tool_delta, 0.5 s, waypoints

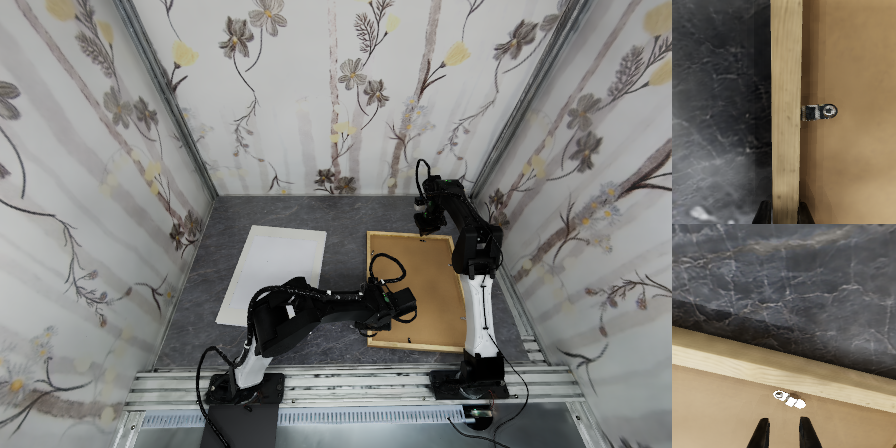R 346 824 644, -1 100 5, 98 0 18, 13. L 116 851 316, 2 97 25, 100 0 -7, 13. Camera 880, 1 77 64, 100 -1 0

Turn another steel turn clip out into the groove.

R492501490499497629499 L500500500500500500487
